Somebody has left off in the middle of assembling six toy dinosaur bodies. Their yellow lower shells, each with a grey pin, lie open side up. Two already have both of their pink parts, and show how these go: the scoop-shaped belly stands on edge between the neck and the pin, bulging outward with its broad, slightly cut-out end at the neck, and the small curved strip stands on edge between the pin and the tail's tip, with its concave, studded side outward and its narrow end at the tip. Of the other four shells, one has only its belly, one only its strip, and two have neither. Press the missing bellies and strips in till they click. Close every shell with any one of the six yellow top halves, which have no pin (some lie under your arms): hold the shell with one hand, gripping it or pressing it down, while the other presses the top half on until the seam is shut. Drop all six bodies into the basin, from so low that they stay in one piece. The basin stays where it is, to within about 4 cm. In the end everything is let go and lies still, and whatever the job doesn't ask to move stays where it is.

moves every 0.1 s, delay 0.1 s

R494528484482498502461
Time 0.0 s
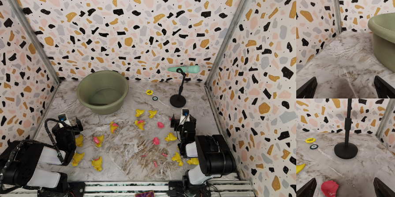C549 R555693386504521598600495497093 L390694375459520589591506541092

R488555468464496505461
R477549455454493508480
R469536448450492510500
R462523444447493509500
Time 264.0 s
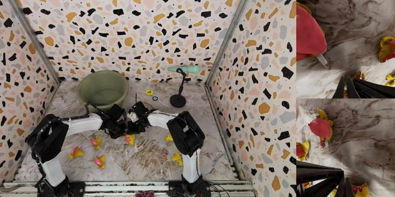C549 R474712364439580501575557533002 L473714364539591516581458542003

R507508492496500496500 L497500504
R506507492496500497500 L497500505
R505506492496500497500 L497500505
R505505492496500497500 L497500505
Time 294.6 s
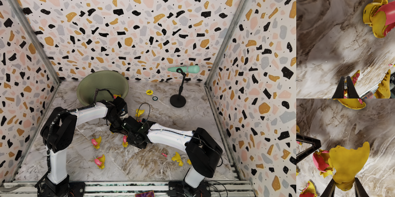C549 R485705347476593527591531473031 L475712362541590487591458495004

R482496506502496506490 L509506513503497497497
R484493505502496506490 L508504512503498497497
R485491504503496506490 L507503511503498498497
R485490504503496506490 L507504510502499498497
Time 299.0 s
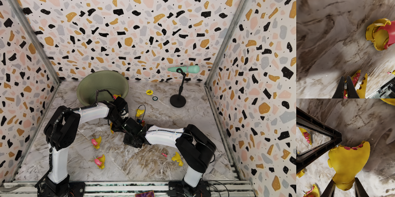C549 R476711351460587528588545485031 L476715367543590491590456498004

R499512496496500498490 L504499498
R499511496496500498490 L504499498
R499511496496500498490 L504499498
R500511496496500498490 L504499498
R499511496496500498490 L503499498
R499511496496500498490 L503499498
R499511496496500498490 L503499498
R499511496496500498490 L503499498
R499510496496500498490 L503499498
R500511496496500498490 L503499498
R499511496496500498490 L503499498
R499510496496500498490 L502499498
R499510496496500498490 L502499498
R499510496496500498490 L502499498
R499510496496500498490 L502499498
R499510496496500498490 L501499498
R498510496496500498490 L501499498
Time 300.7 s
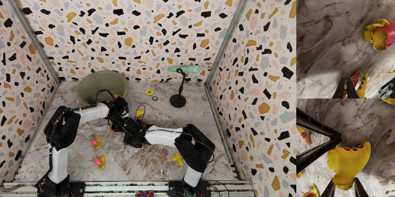C549 R476711351461588528588544485031 L477715367543590491590456497004

R498510496496500498490
R498510496496500498490
R498510496497500499490
R498510496497500499490
R501510493495499497490
R505510490494497494490
R507506488492496493490
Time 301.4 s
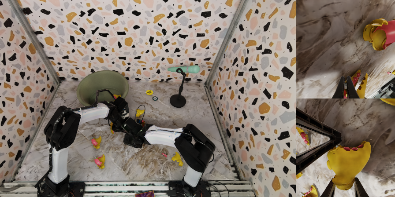C549 R477712351461588527589544485031 L477715367544590492590456497003

R508502487491494492490
R506498490489494494490 L498499501
R504495494489493495490 L497499503
R502494499491495497490 L495499505
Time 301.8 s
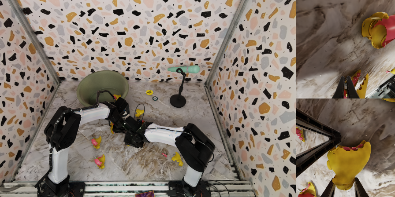C549 R478711349465591520591539484031 L478715365545589490589455498003

R500494501493496498490 L495500505
R499495502496498499490 L494500506
R498496502 L495501506502500503498
R498496503 L495501505502500503498
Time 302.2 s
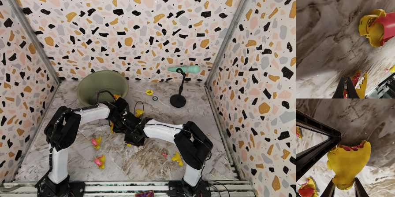C549 R479710349466593512592536485031 L479714364546588489589454497003

R498496503 L495501506502500503498
R498497503 L495502506502499503498
R498497503 L496502505502499503498
R499498502 L496503504
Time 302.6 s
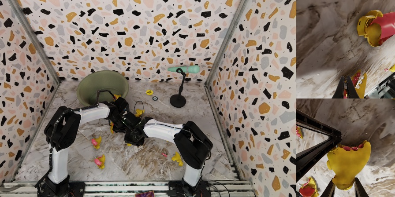C549 R478709349465593512592536485031 L478714365545588489589454496003

L497503503
L497503502
L498503502
L498503501
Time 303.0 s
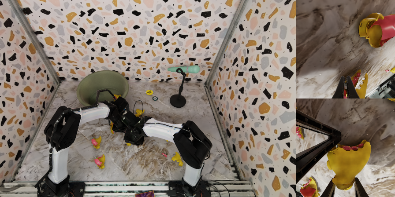C549 R478709349466593512592536485031 L478714365544589490589455496003

L498503501
L499503501
L499502501
L499502501
L499502501
L499502501
L499502501
L499502500
L499502501
L499502501
L499502501
hold
R500501497497498499490
R501503495495497499490
R498505498494497499490
R496508501495498499490 L502501499
R495512501496498499490 L505500496498501497498
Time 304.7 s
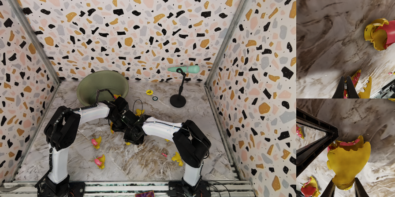C549 R478709350467594509593535485031 L476714367542591492591458497003

R496514499497498499490 L505499496498501497498
R498514497 L505499496498501497498
R498517496 L505499496498501497498
R499518496 L504499496
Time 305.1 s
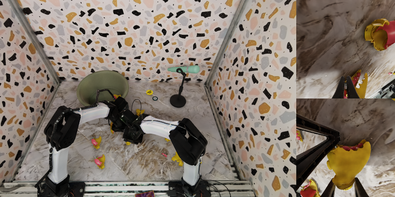C549 R477711351467594508593533486031 L477715367542590492590457497003

R499516496498499499490 L503499496
R500514496 L503499497
R500513496 L502499497
R499511496 L501499497
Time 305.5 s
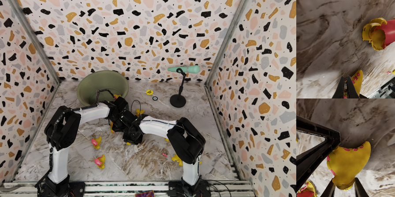C549 R477713350468595506594532486031 L477715367543590491590456496003

R499510496 L501499497
R499510496 L501499497
R500510497 L501499497
R501509497 L500498498
R501509497 L500498498
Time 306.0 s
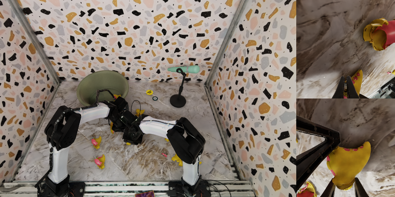C549 R477713351468594507593533486031 L477715367544590491590456497003

R502509497 L501498498
R502509497 L501498498
R502509497 L501499498
R502509497 L501499498
R502509497 L501499498
R502509497 L501499498
R502509497 L501498498
R503513494497500498490 L501499498
R505517492496499496490 L501498498
R506521490495499495490 L501498499
R508524489494499494490 L501499499
R508524489494499495490 L501498499
R508524490494499495490 L501499499
R505515494496500496490 L501499499
R503507498498500498490 L501499499
R502502499499500499490 L501499499
R501496501500500500490 L501499499
R501496500
R501496500
R500497500
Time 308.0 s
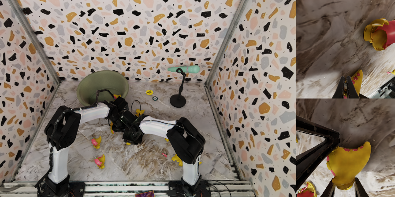C549 R476713351467594506593533486031 L477715367544589491590456497003

R500497500
R500497500
R500497500
R500496500
R500497500
R500497500
R500497501
R500497501
R499497501
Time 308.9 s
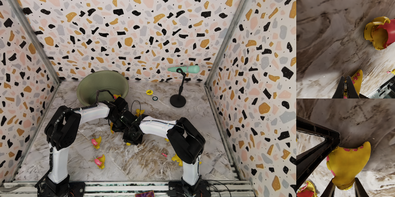C549 R477713350468594506593533486031 L477715366544589490590456497003

R499497501
R499497502
R499497502
R499497502501500501514
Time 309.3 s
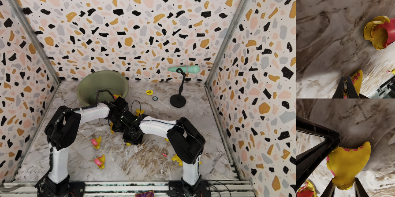C549 R477713350468595505593532486031 L477715366544589490589455498003

R499498502501500501511
R499498502501500501510
R499498501 L495501505503500503498
R499498501 L495501506503499503498
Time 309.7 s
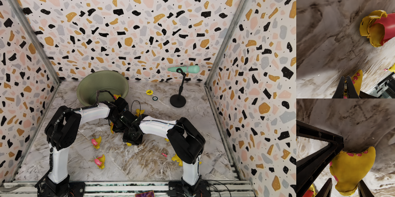C549 R477713350468595505593533486041 L478714365546588487588453498003

R499498501 L495501506503499503498
R502496498500500500500 L495501506503499503498
R506493494500500498500 L495501505503500503498
R511486489501497497500 L494499502502500504498
R516481483502494496500 L494496498500500504498
R534485476504487492500 L494487496499501503498
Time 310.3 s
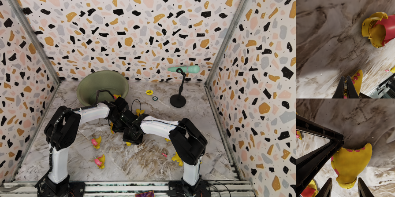C549 R477709350467594507593534487041 L477714365544589489589455498003

R552492470504480488500 L495478497500502502498
R576505462503473483508 L491463493502505501498
R589511459503468480508 L487453488504507500498
R598514459501464480505 L479438482507511499498
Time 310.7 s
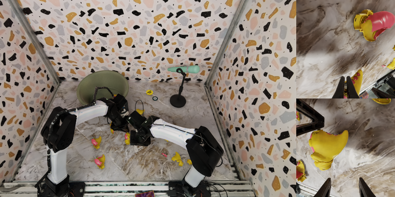C549 R490704343470595509595529508047 L476706364543589489590456496003

R599513459499460480500 L473430480509513498498
R597513460497457482500 L469425486513516498498
R596513458494455483500 L466424491516519497498
R592513459492461486500 L466428503522523497498
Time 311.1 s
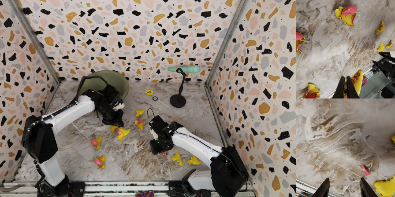C549 R519705334481598507591515539049 L470680360547588496586453479003

R586512460490466489500 L465432513527526497498
R566511464489475492500 L465442534534528499498
R547510468488480495500 L466449552540530501498
R524509473488484497500 L468470569542530504498
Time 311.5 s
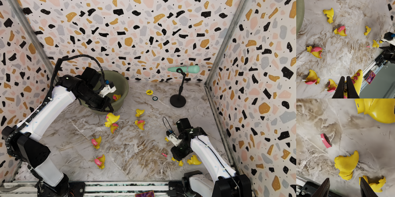C549 R545706329489599504582507557049 L459655366553584514576461449004

R510509476489489498500 L471491582541530508498
R503508478490492499500 L475516590538529512498
R501508479490496499500 L478525595538528513498
R501507480490498499500 L479526596540527514498
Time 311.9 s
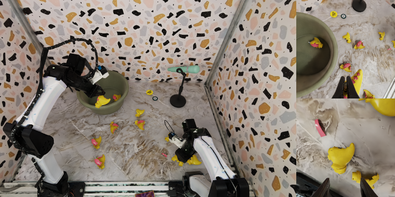C549 R549706328491600502576506565049 L448649385553579532565487425003

R501507481491499500500 L479523597541525515498
R500506483492499500500 L479522598542524517498
R500504488494500500500 L477522599542523518498
R499502494496500500500 L476524598541519519498
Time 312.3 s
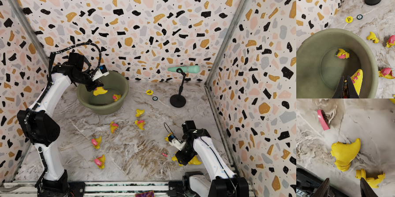C549 R549708324491600496575509566049 L439659414550573546543526413004

R499501498 L474525597539516519498
L482537584532512516498
L488548573526508513498
L498564553517505508498
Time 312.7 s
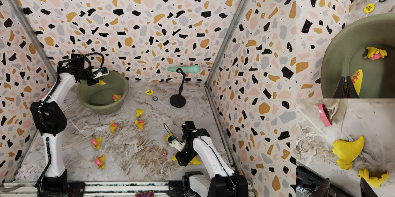C549 R549708323491599493575511566049 L433670438548564560524556421004

L505576540510503505498
L507577529505502503498
L508571525504501502498
L508555520504501501498
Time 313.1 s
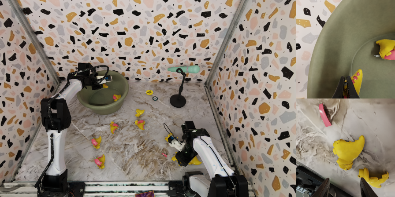C549 R549708323491599493574511566049 L433690447546563562518562423004

L508543517504501500498
L506532514503501500498
L503528511
L502523508
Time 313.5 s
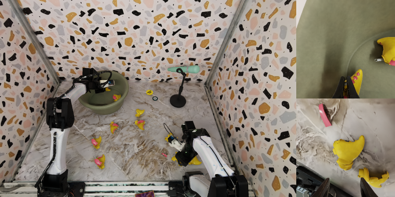C549 R549708323491599493575511566049 L434700450546563562518562424004

L502518508
L502517507
L502517507
L502518506
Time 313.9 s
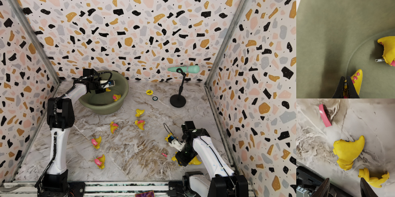C549 R549708323491599493575511566049 L435701450546563562518562424004

L502518506
L501517505
L501513503
L500506501
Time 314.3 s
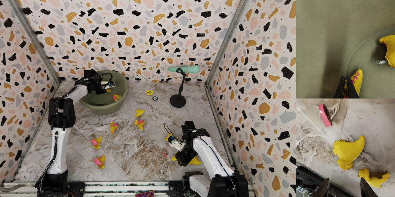C549 R549708323491599493575511566049 L435704452547562563518563424004

hold
hold
hold
hold
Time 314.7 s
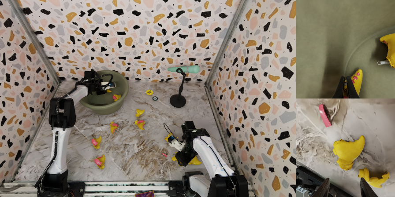C549 R549708323491599493575511566049 L435705452547562563517564425004

hold
L500498499500500500514
L500498499500500500512
L500498499500500500509
L500497500
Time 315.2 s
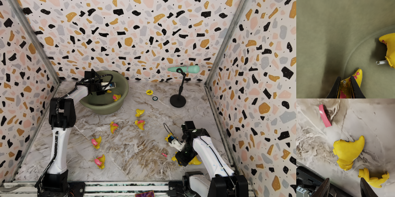C549 R549708323491599493575511566049 L435706452547562563517563424015

L500497500
L500496500
R499504504502500500500 L499494497499500500500
R499510509504500500500 L499492494498501500500
R499518506 L497482489496501500500
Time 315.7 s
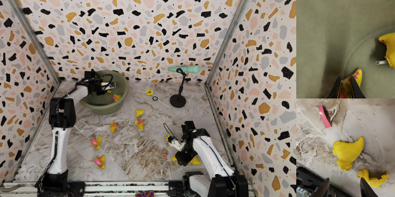C549 R549708323491599494575510566049 L435706452547563563517563424015

R499526501500500500500 L495470485496501500500
R500525497 L492447481496500499500
R500522497498500500500 L491427479497500498500
R500515498 L488406478499496494500
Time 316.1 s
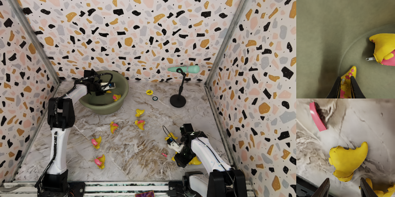C549 R549715323491599494574511566049 L435703447546567558516558420015

R500510498 L485393479499492490500
R500506498 L487402463492485482508
R500504498 L491416449485479475508
R500503497 L496443426475474468505
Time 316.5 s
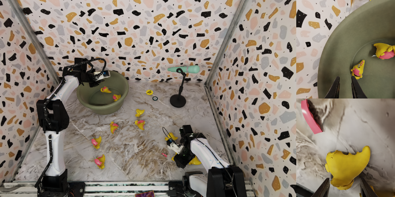C549 R549718323491599494574511566049 L431675441546564562528556422020

R500503497 L499464414468470464500
R501502496 L500483408464468462500
R500501498 L500490409464466462500
L500498409465465463500
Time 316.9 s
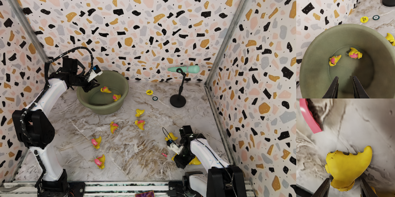C549 R549718323491599494574511566049 L431663415548567557561521424023

L500502411466465465500
L500510413466465466500
L501517416466465467500
L501527418466465468500
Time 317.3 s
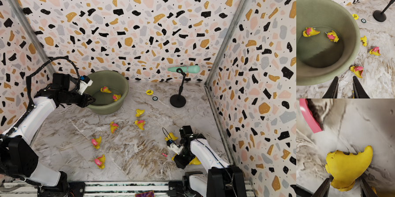C549 R549718323491599494574511566049 L431665385551569552583477449023

L502533420466466469500
L502539423466466471500
L502542427466466472500
L503549431465466473500
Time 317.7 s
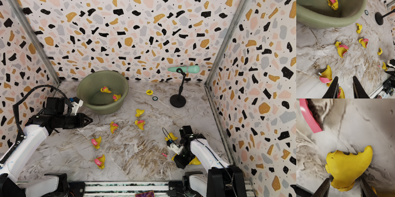C549 R549718323491599494574511566049 L431675361553571547584448485023

L503555433465467473500
L503559439466469476500
L503560443468472478500
L503547458475478483500
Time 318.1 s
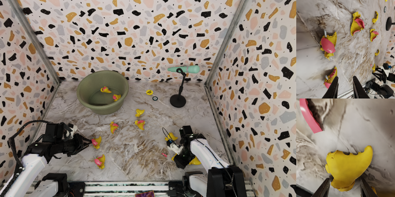C549 R549718323491599494574511566049 L430695338555572542565431532023

L502535469481484487500
L502517483487490491500
L502507491491494494500
L503501494493497495500
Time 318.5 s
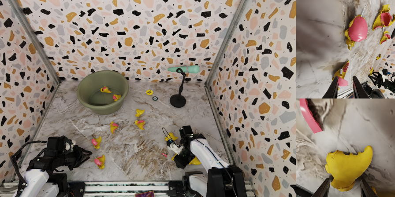C549 R549718323491599494574511566049 L430706329556573540552432551023

L503501494495498496500
L503501494495499497500
L502501495496499497500
L502502495496500498500
